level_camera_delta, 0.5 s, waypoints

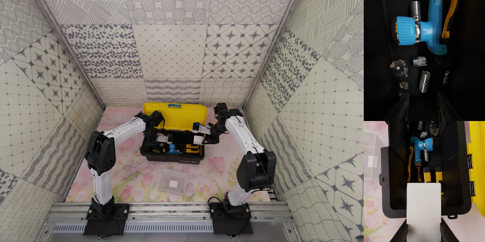R 121 688 435, -46 88 6, 13 0 99, 37. L -149 790 459, 15 99 -1, -9 0 -100, 39. Camera 882, 0 77 64, 100 0 0

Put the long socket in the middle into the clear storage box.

R500500500500500500495 L502513500499499502499
